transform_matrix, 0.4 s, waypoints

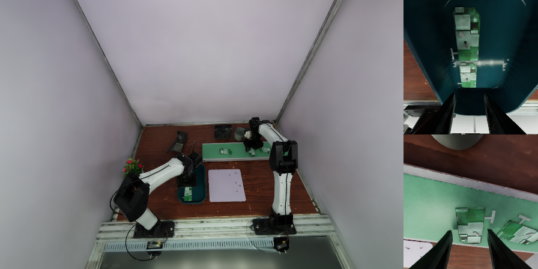R 448 -286 53, 0 0 -100, 21 -98 0, 55. L 198 135 83, -7 3 -100, -1 -100 -2, 47. Camera -106 35 898, 64 1 -77, -2 -100 -3
right matrix: 0.977 0.212 0.004 0.448 0.212 -0.977 0.000 -0.286 0.004 0.001 -1.000 0.053; gripper: 0.055
left matrix: 0.997 -0.012 -0.074 0.198 -0.010 -1.000 0.026 0.135 -0.074 -0.025 -0.997 0.083; gripper: 0.047

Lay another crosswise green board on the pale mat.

right matrix: 0.977 0.212 0.006 0.446 0.212 -0.977 0.000 -0.286 0.005 0.001 -1.000 0.048; gripper: 0.056
left matrix: 0.998 -0.010 -0.061 0.196 -0.009 -1.000 0.014 0.130 -0.061 -0.014 -0.998 0.110; gripper: 0.048
